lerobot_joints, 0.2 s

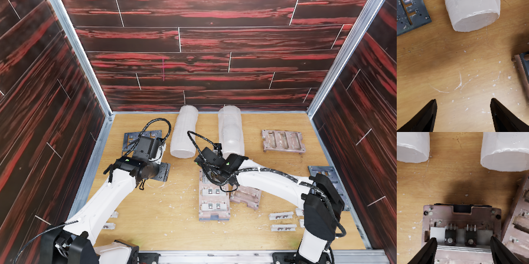R joints 54 103 82 -48 20 49, 290 -8 123, 46 6 -88, 3 -100 -5, 62. L joints -18 72 57 -46 -1 -2, 297 213 153, 46 -13 -88, -26 -96 1, 61. Camera -111 57 890, 63 0 -78, 0 -100 -1
{"right_j1.pos": 53.9, "right_j2.pos": 103.3, "right_j3.pos": 82.4, "right_j4.pos": -48.5, "right_j5.pos": 19.7, "right_j6.pos": 48.8, "right_grip.pos": 70, "left_j1.pos": -17.7, "left_j2.pos": 72.3, "left_j3.pos": 57.4, "left_j4.pos": -45.7, "left_j5.pos": -1.2, "left_j6.pos": -2.4, "left_grip.pos": 69}

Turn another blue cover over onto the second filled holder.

{"right_j1.pos": 44.1, "right_j2.pos": 87.1, "right_j3.pos": 70.3, "right_j4.pos": -47.1, "right_j5.pos": 13.5, "right_j6.pos": 28.7, "right_grip.pos": 70, "left_j1.pos": -17.7, "left_j2.pos": 72.3, "left_j3.pos": 57.4, "left_j4.pos": -45.7, "left_j5.pos": -1.2, "left_j6.pos": -2.4, "left_grip.pos": 69}
